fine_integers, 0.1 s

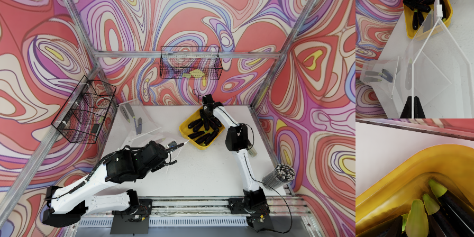R 599 -141 46, 49 6 -87, 15 -99 1, 34. L 170 148 299, 71 -25 -66, -68 -51 -53, 1. Camera -137 73 892, 64 -1 -77, -1 -100 0
59921,-14091,4618,-30053,-2256,-7896,3393,17029,14802,29930,-22886,14464,-11969,116

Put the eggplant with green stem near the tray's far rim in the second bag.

59855,-13935,4695,-29964,-2312,-7865,2522,17039,14781,29914,-22901,14440,-11979,1
